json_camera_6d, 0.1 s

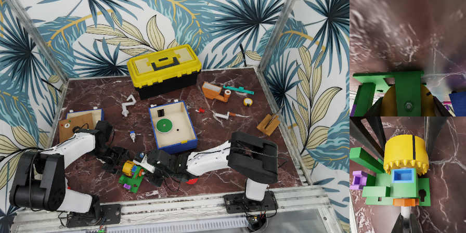R -115 240 850, -65 32 69, 34 -68 65, 10. L -204 214 869, 49 58 65, 33 -81 48, 60. Camera 882, -1 -55 -84
{"right": {"position": [-0.115, 0.240, 0.850], "rotation": [-0.673, -0.659, -0.335, 0.345, -0.681, 0.646], "gripper": 0.010}, "left": {"position": [-0.204, 0.214, 0.869], "rotation": [-0.807, 0.025, 0.590, 0.326, -0.815, 0.480], "gripper": 0.060}}

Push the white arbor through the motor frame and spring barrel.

{"right": {"position": [-0.137, 0.225, 0.834], "rotation": [-0.608, -0.664, -0.434, 0.354, -0.717, 0.601], "gripper": 0.000}, "left": {"position": [-0.186, 0.213, 0.858], "rotation": [-0.747, 0.087, 0.659, 0.320, -0.821, 0.472], "gripper": 0.018}}
